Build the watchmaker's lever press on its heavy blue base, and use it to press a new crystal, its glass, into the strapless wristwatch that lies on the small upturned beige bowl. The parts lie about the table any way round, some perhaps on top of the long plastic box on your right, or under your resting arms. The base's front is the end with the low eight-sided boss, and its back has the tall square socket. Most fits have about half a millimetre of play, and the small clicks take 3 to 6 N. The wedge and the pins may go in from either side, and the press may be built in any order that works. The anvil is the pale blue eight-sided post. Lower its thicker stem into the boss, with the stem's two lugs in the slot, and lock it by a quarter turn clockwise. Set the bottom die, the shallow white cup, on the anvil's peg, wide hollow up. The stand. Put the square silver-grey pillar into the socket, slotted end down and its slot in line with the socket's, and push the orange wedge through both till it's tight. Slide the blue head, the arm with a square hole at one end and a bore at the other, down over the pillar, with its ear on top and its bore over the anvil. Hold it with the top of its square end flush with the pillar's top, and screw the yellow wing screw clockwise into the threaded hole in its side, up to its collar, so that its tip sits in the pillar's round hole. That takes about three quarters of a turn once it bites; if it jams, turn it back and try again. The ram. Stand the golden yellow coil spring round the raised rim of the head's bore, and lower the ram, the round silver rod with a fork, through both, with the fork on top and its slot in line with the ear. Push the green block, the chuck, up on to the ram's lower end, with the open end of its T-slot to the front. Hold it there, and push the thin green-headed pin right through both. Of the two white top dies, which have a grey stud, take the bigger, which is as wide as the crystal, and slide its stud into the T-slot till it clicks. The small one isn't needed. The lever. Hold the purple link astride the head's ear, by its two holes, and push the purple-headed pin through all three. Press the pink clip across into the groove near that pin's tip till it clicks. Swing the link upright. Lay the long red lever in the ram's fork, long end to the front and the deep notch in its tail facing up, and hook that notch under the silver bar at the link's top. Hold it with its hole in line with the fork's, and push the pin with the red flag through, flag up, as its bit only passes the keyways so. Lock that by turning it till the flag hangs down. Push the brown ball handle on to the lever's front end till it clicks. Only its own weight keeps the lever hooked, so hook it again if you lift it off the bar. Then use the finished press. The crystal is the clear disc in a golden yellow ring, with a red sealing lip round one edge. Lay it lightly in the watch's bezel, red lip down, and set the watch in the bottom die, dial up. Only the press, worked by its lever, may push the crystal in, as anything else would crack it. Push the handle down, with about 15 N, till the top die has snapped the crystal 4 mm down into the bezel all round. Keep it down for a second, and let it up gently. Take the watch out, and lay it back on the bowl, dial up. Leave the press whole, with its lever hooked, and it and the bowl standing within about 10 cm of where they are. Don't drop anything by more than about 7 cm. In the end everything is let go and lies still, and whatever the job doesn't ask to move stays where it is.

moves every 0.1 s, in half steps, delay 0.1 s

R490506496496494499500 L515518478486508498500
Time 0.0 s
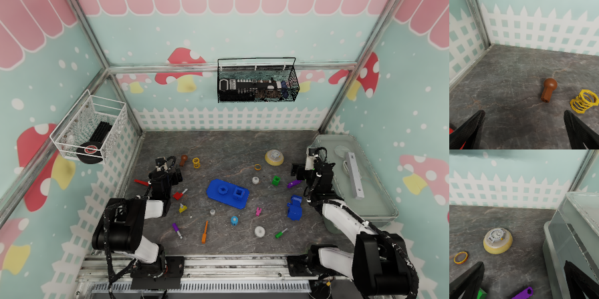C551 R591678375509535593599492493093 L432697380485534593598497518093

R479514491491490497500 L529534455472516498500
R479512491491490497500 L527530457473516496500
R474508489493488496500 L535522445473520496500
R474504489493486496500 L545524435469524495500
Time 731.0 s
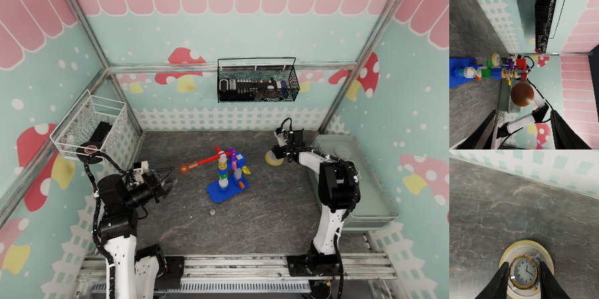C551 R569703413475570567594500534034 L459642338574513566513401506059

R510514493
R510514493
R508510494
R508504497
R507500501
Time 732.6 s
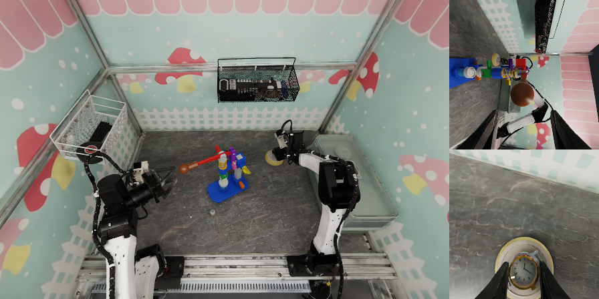C551 R571706412476570567594500533034 L459642338574513566513401506059

R499508501
hold
hold
R499504501
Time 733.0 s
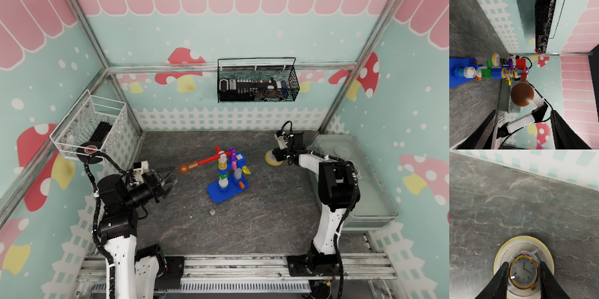C551 R571707411476570567594500533034 L459642338574513566513401506059

R500504500
R500504500
hold
hold
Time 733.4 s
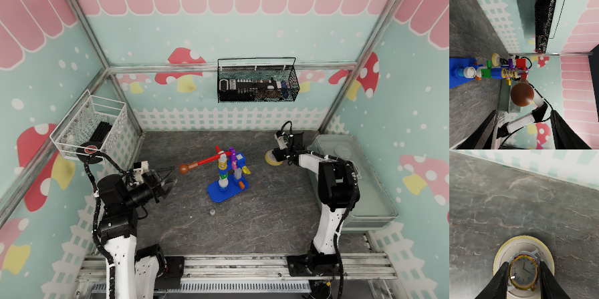C551 R571707411477571567594500533034 L459642338574513566513401506059

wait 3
R499500501
hold
R499502501
R499502501
R499502501
R500504500
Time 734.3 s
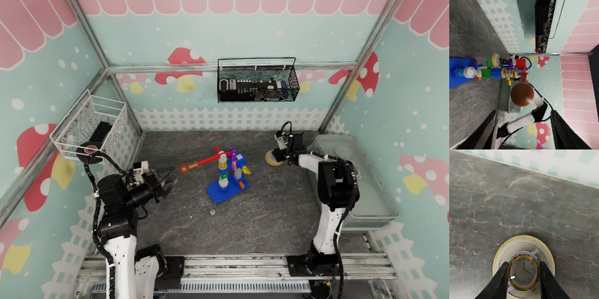C551 R571708411477571567594500533034 L459642338574513566513401506059

hold
hold
R499504499
R497504497
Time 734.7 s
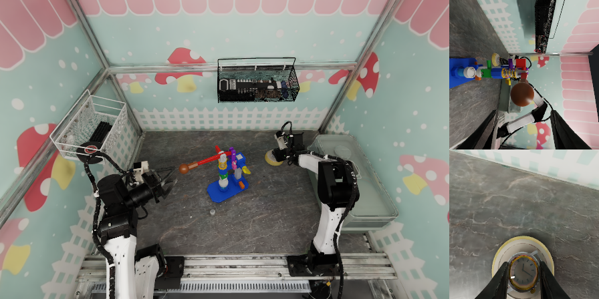C551 R571708412477570567594500533034 L459642338574513566513401506059

R497504497
R497504497
R497504497
R497504497
R498502496
R497502497
R498502496
R498502496
R498502496
R498504496
R498504496
R498504496
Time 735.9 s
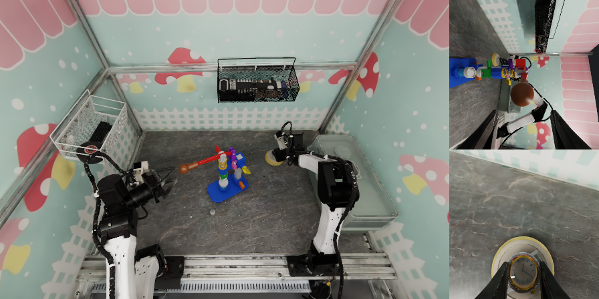C551 R571708412477570568594500533034 L459642338574513566513401506059

R497504494497498503500
R497504494
R497504494
R497506494
R498504496
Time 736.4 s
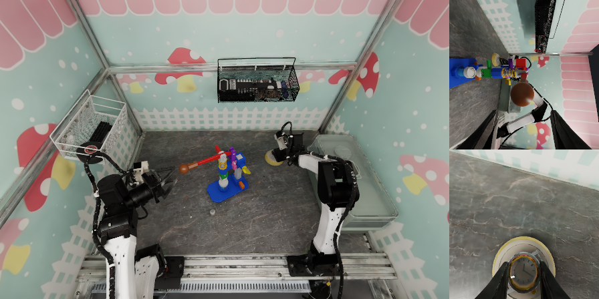C551 R571708412476570567594500534034 L459642338574513566513401506059

hold
hold
R503500500499500499510
R503500500499500499510
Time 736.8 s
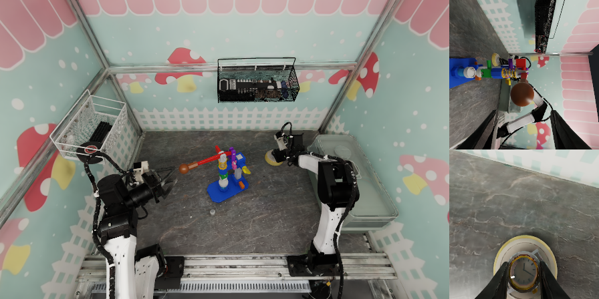C551 R571709411475570567594501534035 L459642338574513566513401506059

R503500500500500500507
R503496503
R506488497
R507482490
R514466483504508498500
R521452475507514498500
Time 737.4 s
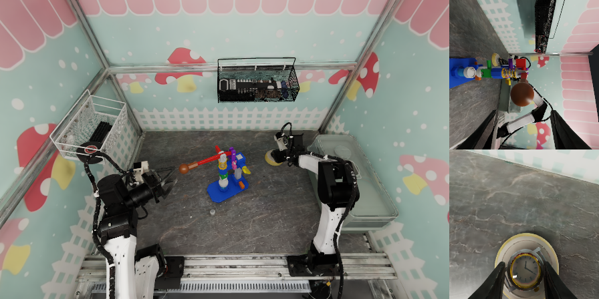C551 R570709410474571566594502535043 L459642338574513566513401506059

R524442484516528498500
R524432501524540498500
R517428514531550496500
R510424524538554495500
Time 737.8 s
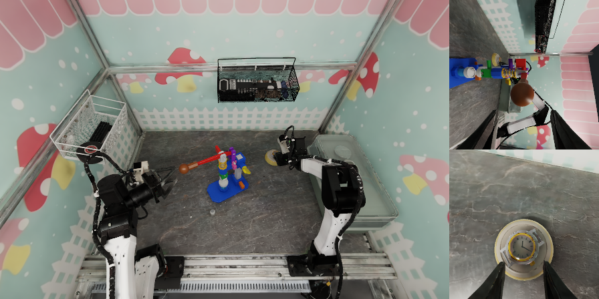C551 R574708404483572567597501524043 L459642338574513566513401506059

R505424524542556496500
R508424524544558498500
R515426522544562498500
R516424521545562499500
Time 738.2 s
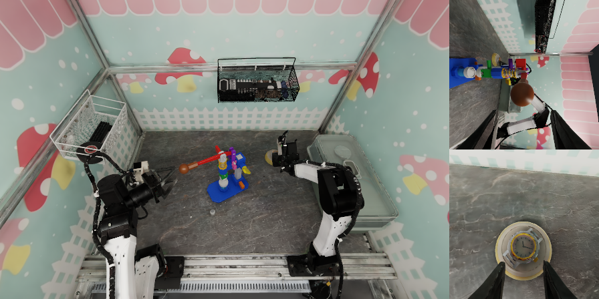C551 R572707404500567575600496503043 L459642338574513566513401506059

R513428518547562497500
R514436514544564498500
R514448511542564499500
R514464508540564499500
